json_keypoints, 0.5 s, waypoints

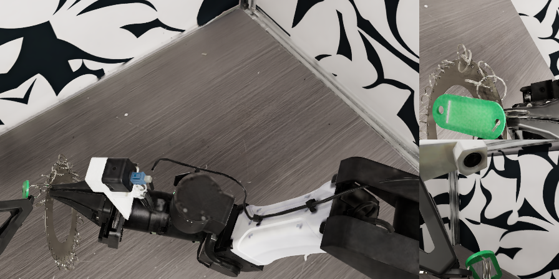R 429 24 240, 68 70 22, 72 -69 -1, 3. L 432 79 254, 25 -83 -50, -51 -55 66, 17. Camera 136 -4 753, 41 -30 -86, -59 -81 0
{"right": {"points": [347.7, -60.4, 213.5, 420.8, 31.6, 240.3, 437.1, 15.8, 240.1]}, "left": {"points": [402.0, 178.4, 313.7, 422.6, 68.9, 265.6, 441.4, 89.2, 241.4]}}

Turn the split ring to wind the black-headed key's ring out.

{"right": {"points": [348.1, -61.0, 213.0, 422.6, 29.7, 239.8, 437.0, 15.7, 239.6]}, "left": {"points": [406.5, 184.3, 292.7, 423.9, 71.1, 254.1, 436.7, 84.7, 231.3]}}
